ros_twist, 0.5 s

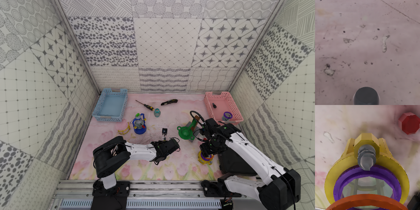R 161 -237 128, -2 -1 -100, 30 -95 1, 66. L 252 8 45, 67 -14 -73, -14 -99 6, 22. Camera -112 59 886, 63 0 -77, 1 -100 1

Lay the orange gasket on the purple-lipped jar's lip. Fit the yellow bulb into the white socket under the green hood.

right_twist: {linear: {x: 0.001, y: 0.001, z: 0.003}, angular: {x: 0.00, y: -0.01, z: 0.00}}
right_gripper: {position: 0.061}
left_twist: {linear: {x: -0.030, y: -0.054, z: 0.020}, angular: {x: -0.09, y: -0.60, z: -0.13}}
left_gripper: {position: 0.017}
